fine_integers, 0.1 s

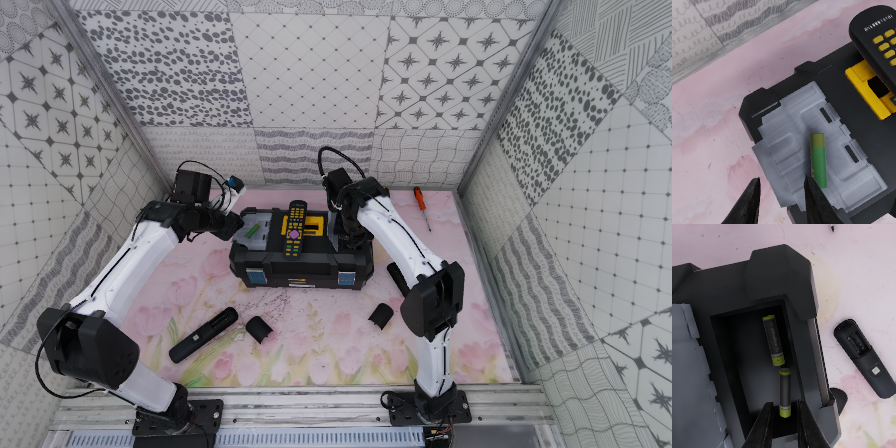R 393 -139 205, 29 -12 -95, -25 -97 5, 16. L 422 187 238, 55 -27 -79, -53 -84 -8, 29. Camera -86 -51 896, 60 -4 -80, -3 -100 2
39259,-13889,20517,29975,-3742,4619,1556,42229,18748,23768,27500,-8420,9727,2859

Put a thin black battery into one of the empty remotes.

39199,-13856,20556,30102,-3754,4686,1555,42228,18749,23767,27507,-8396,9728,2818
